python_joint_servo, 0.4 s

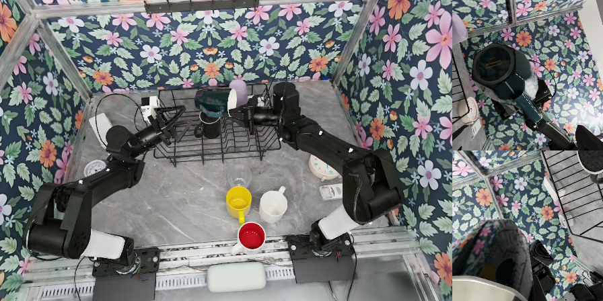R joints 19 87 57 14 -50 97, 357 -43 270, 34 92 -19, -36 -6 -93, 6. L joints -15 82 35 64 47 -91, 330 85 304, 43 -89 18, -28 6 96, 95. Camera -162 -8 885, 53 -3 -85, -8 -100 -2
right.servo_j([0.335, 1.510, 0.993, 0.249, -0.868, 1.698])
right.gripper.move(0.006)
left.servo_j([-0.264, 1.422, 0.616, 1.117, 0.826, -1.582])
left.gripper.move(0.095)

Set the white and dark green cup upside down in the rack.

right.servo_j([0.337, 1.558, 0.886, 0.603, -0.978, 1.815])
right.gripper.move(0.000)
left.servo_j([-0.261, 1.421, 0.605, 1.100, 0.828, -1.596])
